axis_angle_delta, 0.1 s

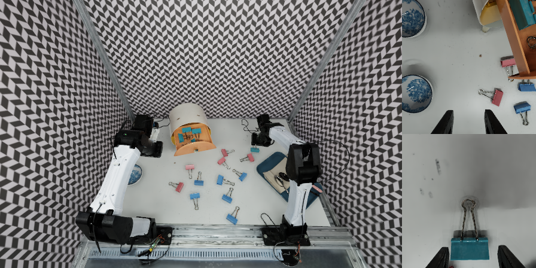R 483 -271 57, 32 -4 -95, -13 -99 0, 51. L 299 280 253, 40 -2 -92, -9 -100 -1, 31. Camera -103 64 880, 63 1 -78, 1 -100 -1

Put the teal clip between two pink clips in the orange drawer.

right position: 0.3 0.1 -0.8; rotation: 0.05 0.72 -0.69 0.6; gripper: 4.4
left position: -0.2 -0.3 0.5; rotation: -0.49 -0.83 -0.27 1.8; gripper: 3.2
